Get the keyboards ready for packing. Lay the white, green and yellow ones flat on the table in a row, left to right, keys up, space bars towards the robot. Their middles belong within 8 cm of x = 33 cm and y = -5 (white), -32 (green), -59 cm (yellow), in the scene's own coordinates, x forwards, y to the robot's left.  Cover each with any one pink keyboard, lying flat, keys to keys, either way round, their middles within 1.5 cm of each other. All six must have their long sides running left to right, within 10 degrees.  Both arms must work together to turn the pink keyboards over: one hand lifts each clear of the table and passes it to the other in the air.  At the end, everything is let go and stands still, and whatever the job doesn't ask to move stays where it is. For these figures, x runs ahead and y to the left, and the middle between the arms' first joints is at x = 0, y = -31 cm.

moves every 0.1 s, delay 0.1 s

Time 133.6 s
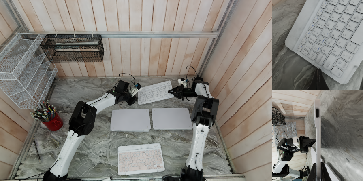C551 R552704415411534529535594498006 L499721415562568540555499416000

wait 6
R500492500 L493491500
R500485500 L486480500
R484478493 L482466488500501501500
R469474485 L480459476499503502500
R447469475499500499495 L478457454497505504500
R428460475503499498495 L478458439496508506500
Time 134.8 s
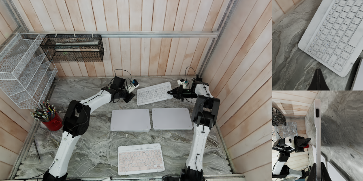C551 R548703411410534528534594493006 L493708412562567541555501417000

R418461476506499497495 L472468425494509507500
R419467478507501497495 L471475421493510508500
R425476481507503498495 L469486417492510509500
R429481483506505498495 L468493416492511509500
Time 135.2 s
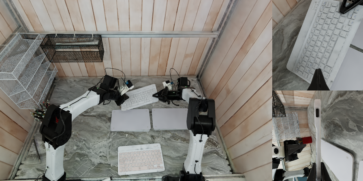C551 R521694398409535522535593494006 L484691392561570537550502413000

R429482484507506498495 L468501412492511510500
R427481484507507498495 L468504410492512510500
R425480483508507499495 L469507409492512510500
R425480484509508500495 L467510410492512510500
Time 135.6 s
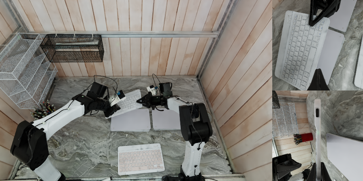C551 R495693386410539519538592493006 L472684367559575530542503409000

R426482484509509500495 L466517410492512511500
R427483484509510501495 L465523410491511512500
R428485485509511502495 L464530410491511513500
R428487486509511503495 L462536412491510513500
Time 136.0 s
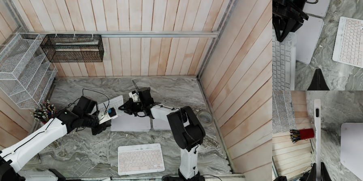C551 R469694374411542516541591495006 L463682340558578522531504405000

R430494489508511503495 L462544419492509514500
R432501492508511503495 L463550426492508514500
R444503500508512503495 L470551443493506513500
R455500505508512504495 L475550458494503512500
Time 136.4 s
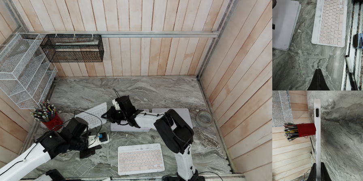C551 R449696364411543516543590496006 L454689317555582515521504402000

R474490514508512506495 L483537477495500510500
R488489518507511505495 L489525488495499508500
R496488519507510505495 L493515496496498506500
R497488518507509505495 L494513496496498505500
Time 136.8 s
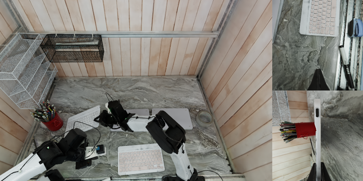C551 R438699360412544518544590496006 L450698308552585511517503401000

R497488517507508505495 L494513496496499505500
R496488516507508505495 L494513496496499506500
R496488514506507505495 L495511497497499505500
R496488511506505505495 L496509497497499504500
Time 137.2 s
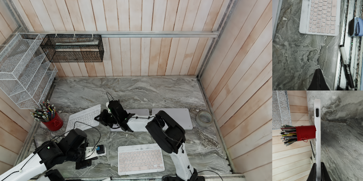C551 R438699363413543523543590495006 L449699308550586511517502402000

R496488507505502504495 L497506497498500502500
R496489503504500504495 L498503498
R497493500502499502495 L499501498
R498496499
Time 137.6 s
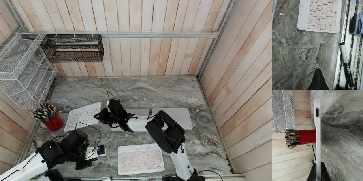C551 R438697365413540528541591498006 L448701307548587510518501402000

R499498498
R499499498
R499499498
R499499498
R499499498
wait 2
